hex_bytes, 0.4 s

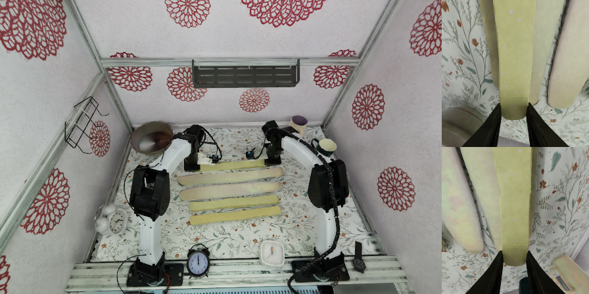R 225 802 569, -3 98 21, -5 -21 98, 35. L -127 806 538, -3 98 20, 8 20 -98, 35. Camera 892, 0 77 63, 100 0 0

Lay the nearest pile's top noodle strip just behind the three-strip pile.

7E1AE4A0477D800807BC083B521A0C8738137FABDB
